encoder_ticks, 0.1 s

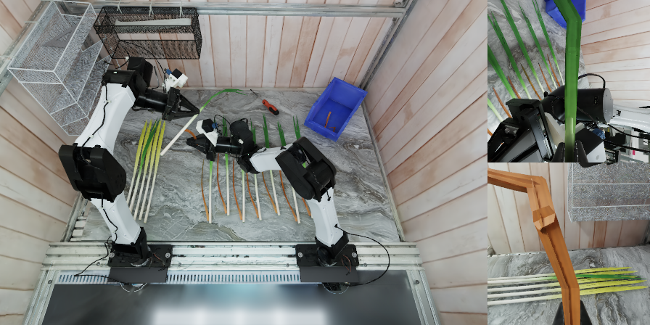R joints 43 123 69 53 -41 -1, 340 148 173, 12 99 -2, 99 -12 -2, 4. L joints -5 109 109 -75 63 -2, 377 118 284, 4 -90 -44, -24 -44 87, 8. Camera -140 -26 895, 48 -1 -88, 0 -100 1
2533,3442,2828,2646,1582,2039,4,1991,3287,3291,1199,2769,2020,8

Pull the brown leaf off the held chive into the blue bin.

2523,3414,2801,2648,1656,2041,4,1995,3284,3287,1192,2770,2027,7
